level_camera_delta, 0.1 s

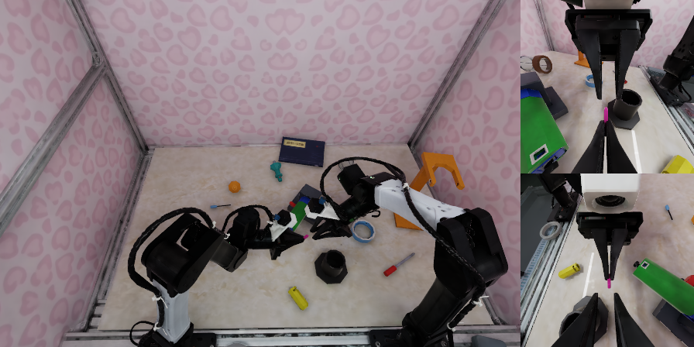R 158 742 379, -70 68 -21, -14 16 98, 21. L 113 770 373, 97 21 10, 13 -15 -98, 4. Camera 871, 0 78 63, 100 0 0

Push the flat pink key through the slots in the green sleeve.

R490504503501502504499 L499503500499500501496
